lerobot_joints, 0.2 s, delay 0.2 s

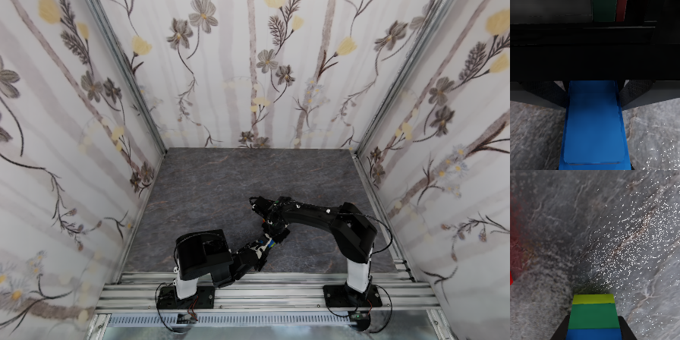R joints 51 111 76 -55 0 97, 217 -29 29, -2 0 -100, -72 -70 1, 31. L joints -68 107 13 66 -21 -10, 182 5 12, 63 -64 -45, -72 -69 -2, 31. Camera -125 67 899, 63 -2 -77, -1 -100 1
{"right_j1.pos": 51.2, "right_j2.pos": 111.1, "right_j3.pos": 76.2, "right_j4.pos": -54.9, "right_j5.pos": -0.3, "right_j6.pos": 96.7, "right_grip.pos": 33, "left_j1.pos": -67.5, "left_j2.pos": 107.3, "left_j3.pos": 13.5, "left_j4.pos": 65.8, "left_j5.pos": -21.2, "left_j6.pos": -9.6, "left_grip.pos": 32}

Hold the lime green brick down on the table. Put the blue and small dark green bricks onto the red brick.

{"right_j1.pos": 51.3, "right_j2.pos": 110.4, "right_j3.pos": 77.3, "right_j4.pos": -56.7, "right_j5.pos": -0.3, "right_j6.pos": 96.7, "right_grip.pos": 20, "left_j1.pos": -67.3, "left_j2.pos": 108.3, "left_j3.pos": 13.5, "left_j4.pos": 66.9, "left_j5.pos": -21.0, "left_j6.pos": -9.4, "left_grip.pos": 21}
